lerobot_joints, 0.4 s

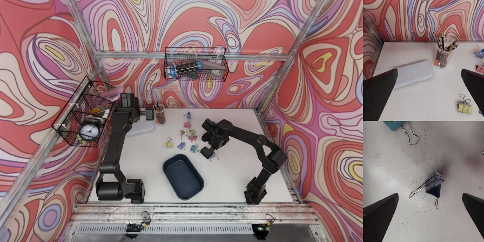R joints 39 98 72 -64 0 -3, 236 -116 76, 0 0 -100, 66 -75 0, 86. L joints 1 71 76 -46 0 1, 353 311 286, 77 2 -64, 1 -100 -1, 86. Camera -206 81 883, 64 0 -76, 1 -100 1
{"right_j1.pos": 38.6, "right_j2.pos": 97.8, "right_j3.pos": 71.9, "right_j4.pos": -63.8, "right_j5.pos": 0.0, "right_j6.pos": -2.6, "right_grip.pos": 100, "left_j1.pos": 0.9, "left_j2.pos": 70.7, "left_j3.pos": 76.2, "left_j4.pos": -45.7, "left_j5.pos": -0.5, "left_j6.pos": 0.5, "left_grip.pos": 100}

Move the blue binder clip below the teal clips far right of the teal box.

{"right_j1.pos": 38.1, "right_j2.pos": 98.4, "right_j3.pos": 69.4, "right_j4.pos": -60.8, "right_j5.pos": 0.2, "right_j6.pos": -0.5, "right_grip.pos": 54, "left_j1.pos": 0.9, "left_j2.pos": 70.7, "left_j3.pos": 76.2, "left_j4.pos": -45.7, "left_j5.pos": -0.5, "left_j6.pos": 0.5, "left_grip.pos": 100}
